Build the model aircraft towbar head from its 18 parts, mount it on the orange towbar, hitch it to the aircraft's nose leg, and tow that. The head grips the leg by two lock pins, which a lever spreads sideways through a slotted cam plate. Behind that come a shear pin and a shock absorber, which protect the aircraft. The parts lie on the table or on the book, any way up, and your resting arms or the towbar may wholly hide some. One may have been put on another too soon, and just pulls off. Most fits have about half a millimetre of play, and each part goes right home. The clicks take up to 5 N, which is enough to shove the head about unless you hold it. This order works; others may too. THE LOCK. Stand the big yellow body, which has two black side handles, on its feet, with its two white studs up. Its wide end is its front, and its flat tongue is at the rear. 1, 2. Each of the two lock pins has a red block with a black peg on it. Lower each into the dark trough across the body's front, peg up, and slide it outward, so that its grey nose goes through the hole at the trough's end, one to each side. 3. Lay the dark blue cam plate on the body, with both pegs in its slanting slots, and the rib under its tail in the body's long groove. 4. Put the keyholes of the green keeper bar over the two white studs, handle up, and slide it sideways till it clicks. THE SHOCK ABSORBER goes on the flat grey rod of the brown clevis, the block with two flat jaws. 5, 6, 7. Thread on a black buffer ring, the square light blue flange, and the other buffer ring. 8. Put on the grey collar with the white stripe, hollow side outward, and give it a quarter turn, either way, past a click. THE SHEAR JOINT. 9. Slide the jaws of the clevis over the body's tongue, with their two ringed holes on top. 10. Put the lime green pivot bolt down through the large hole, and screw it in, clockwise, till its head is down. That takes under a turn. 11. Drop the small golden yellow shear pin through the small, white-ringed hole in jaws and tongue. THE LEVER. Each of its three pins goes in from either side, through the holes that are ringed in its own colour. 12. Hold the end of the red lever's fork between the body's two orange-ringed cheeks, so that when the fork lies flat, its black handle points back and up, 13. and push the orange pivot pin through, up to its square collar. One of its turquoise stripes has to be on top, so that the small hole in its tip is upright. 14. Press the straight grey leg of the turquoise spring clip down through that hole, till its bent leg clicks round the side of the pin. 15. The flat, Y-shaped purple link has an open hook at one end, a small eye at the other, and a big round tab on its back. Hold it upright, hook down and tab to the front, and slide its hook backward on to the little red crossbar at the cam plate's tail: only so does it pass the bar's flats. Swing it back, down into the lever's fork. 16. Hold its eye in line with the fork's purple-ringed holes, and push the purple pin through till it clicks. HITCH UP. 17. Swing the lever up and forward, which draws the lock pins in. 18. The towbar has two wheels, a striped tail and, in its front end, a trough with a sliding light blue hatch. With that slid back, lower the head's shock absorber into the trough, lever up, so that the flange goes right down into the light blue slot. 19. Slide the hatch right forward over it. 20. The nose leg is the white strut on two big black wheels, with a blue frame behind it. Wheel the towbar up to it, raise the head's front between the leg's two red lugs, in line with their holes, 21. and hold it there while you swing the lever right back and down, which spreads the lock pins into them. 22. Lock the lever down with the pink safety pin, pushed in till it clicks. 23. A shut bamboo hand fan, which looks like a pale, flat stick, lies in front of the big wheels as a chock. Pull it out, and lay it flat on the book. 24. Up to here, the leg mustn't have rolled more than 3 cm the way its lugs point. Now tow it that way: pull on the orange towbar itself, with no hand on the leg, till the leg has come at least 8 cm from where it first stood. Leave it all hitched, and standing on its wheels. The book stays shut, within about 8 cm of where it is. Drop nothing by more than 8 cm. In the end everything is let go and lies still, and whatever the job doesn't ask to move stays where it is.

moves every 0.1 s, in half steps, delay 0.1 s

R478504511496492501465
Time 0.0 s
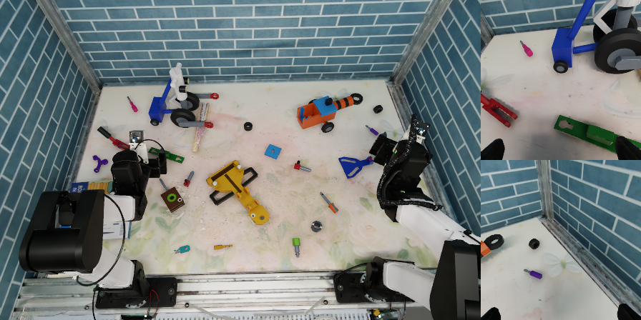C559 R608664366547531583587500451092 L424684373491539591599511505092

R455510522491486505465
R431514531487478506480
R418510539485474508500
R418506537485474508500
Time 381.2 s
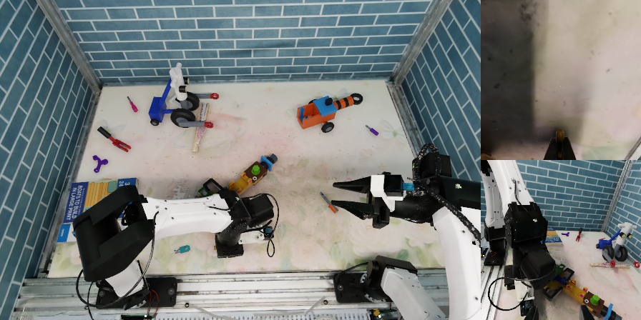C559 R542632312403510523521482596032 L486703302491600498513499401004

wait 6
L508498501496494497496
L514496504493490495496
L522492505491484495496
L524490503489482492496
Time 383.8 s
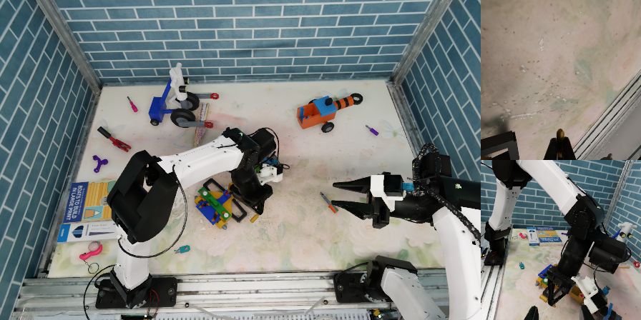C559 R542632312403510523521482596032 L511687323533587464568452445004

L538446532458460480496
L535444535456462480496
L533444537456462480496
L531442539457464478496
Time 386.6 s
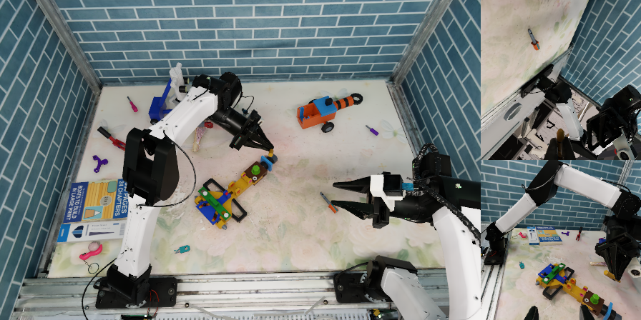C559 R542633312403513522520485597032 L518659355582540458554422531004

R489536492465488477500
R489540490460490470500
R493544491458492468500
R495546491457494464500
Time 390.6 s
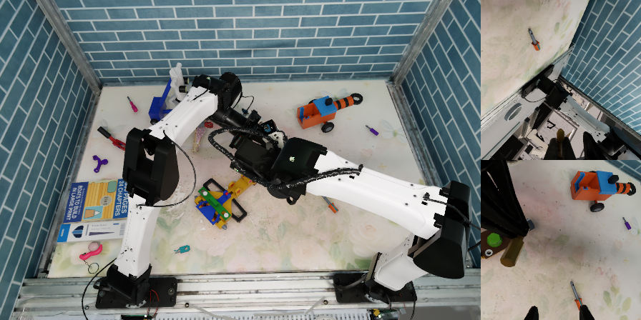C559 R524652342523571567590459512032 L518659355581540458554422531005

R447466519557518524500
R453470516551516523500
R470474514540512518500
R478486511532510515500
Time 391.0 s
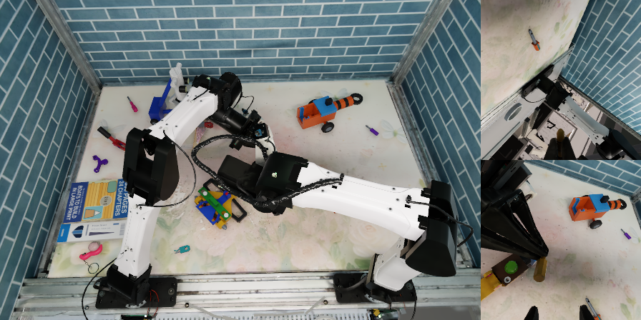C559 R517649342522559578594466500032 L518659355581540458554422531005

R484496510527508512500
R487506506523506507500
R487512504521504507500
R486512502519504507500
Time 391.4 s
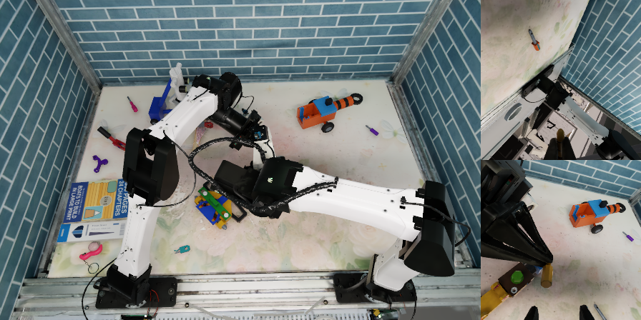C559 R516650343521555581595469496032 L518659355581540458554422531005

R486510502519504507500
R485504504519504507500
R489500505518502504500
R491498505516502502500
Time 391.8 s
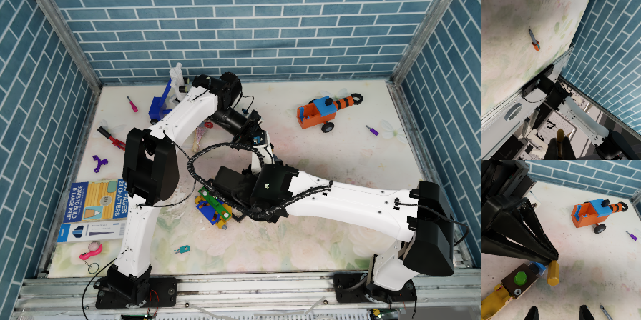C559 R515652343521553582596472494032 L518659355581540458554422531005

R494496503514502502500
R495494503514502502500
R496494501512502500500
R496496501510502499500
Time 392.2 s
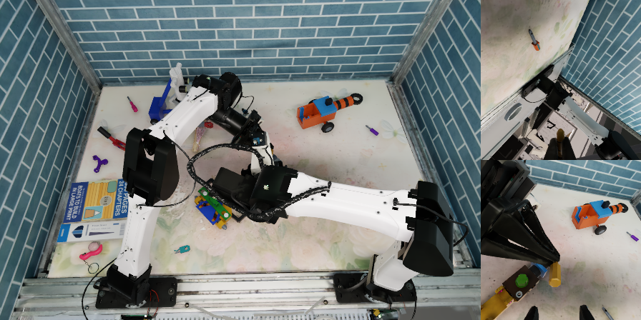C559 R515652343521550584596472493032 L518659355581540458554422531005

R498496502508502501500
hold
hold
hold
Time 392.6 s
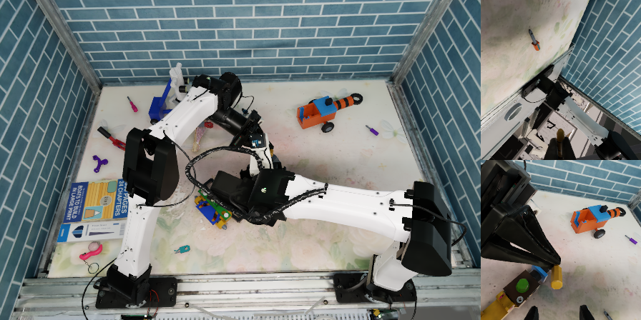C559 R514652343522548585596473491032 L518659355581540458554422531004

hold
hold
R502510512
R505516525500498500500
R506516529
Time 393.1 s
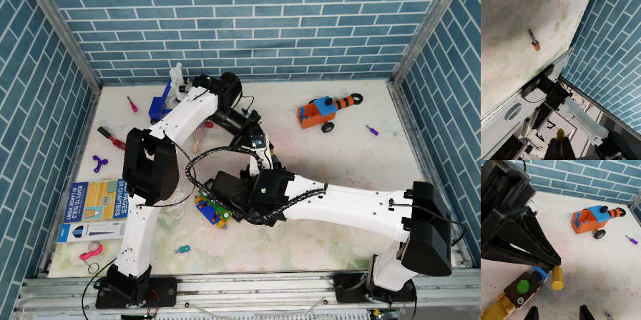C559 R514654344521547586596472491032 L518659355581540458554422531004

R506510531
R502502531
R501498524
R501498520
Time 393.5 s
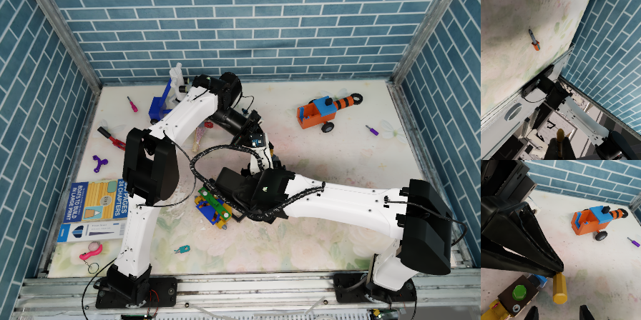C559 R515656348522546586595472491032 L518659355581540458554422531004

R501498518
R503500519
R503500519
R503500519
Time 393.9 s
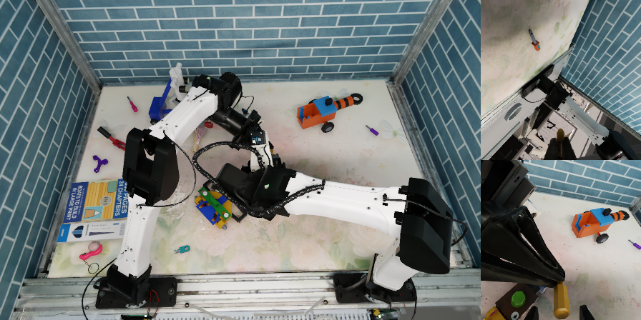C559 R515657350522546586595471491032 L518659355581540458554422531004

R502498514497496504500
R501498510495496505500
R499496506495496505500
R499492506495498505500
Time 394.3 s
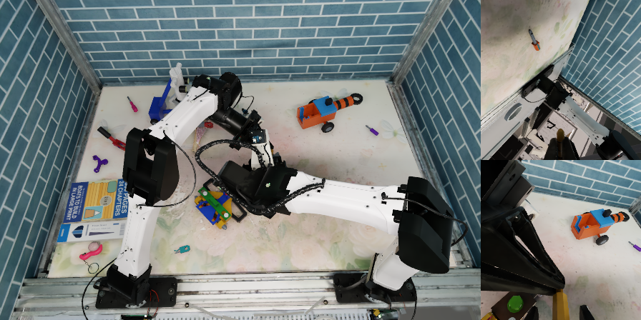C559 R516658351522545586595471491032 L518659355581540458555422531004

R499492504495498505500
R499492504495498505500
R499492504497498506500
R498490502
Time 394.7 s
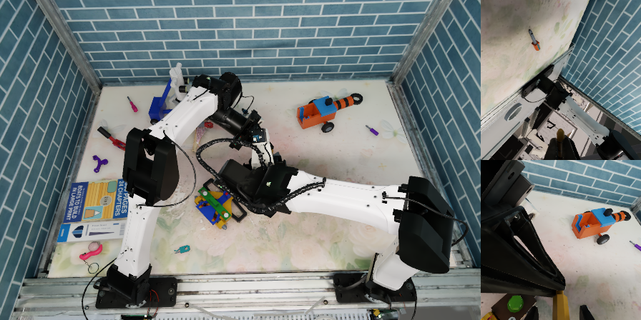C559 R516658352522547586595471492032 L518659355581540458555422531005

R496492501
R496496499
R498498502
hold
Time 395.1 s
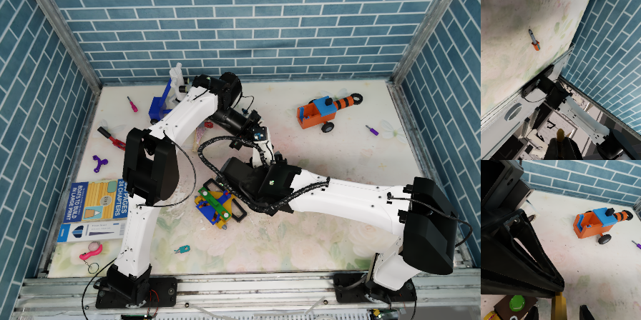C559 R516657352520547586596472493032 L518659355581540458555422531005

hold
hold
hold
R500498500500500500468
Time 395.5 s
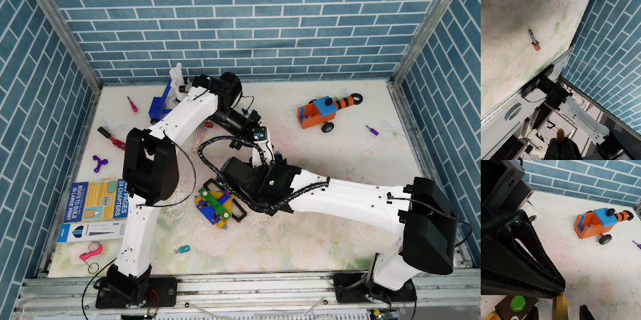C559 R516657352520547586596473493032 L518659355581540458555422531005

R500498500500500500468
R500498500500500500487
R498498500500500500492
R498498500500500500492
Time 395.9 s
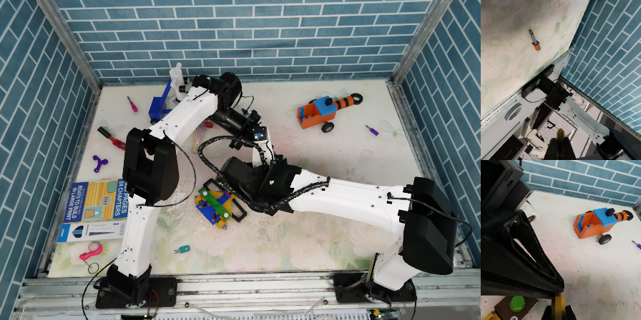C559 R516657352520548586596472493010 L518659355581540458555422531005

R498498500500500500491
hold
hold
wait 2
L500500500502500500521
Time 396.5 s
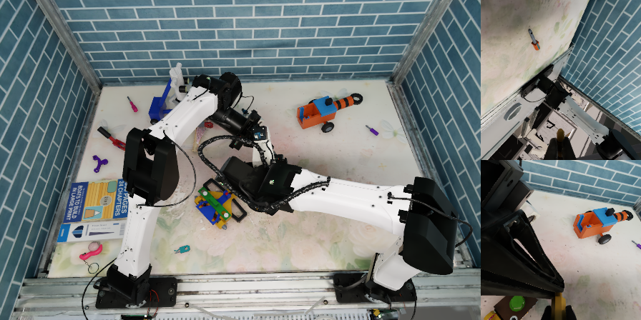C559 R516657352520548585596472493010 L518659355581540458554422532005

L500500502502500500521
L500500502502500500516
R502506498
R504508499
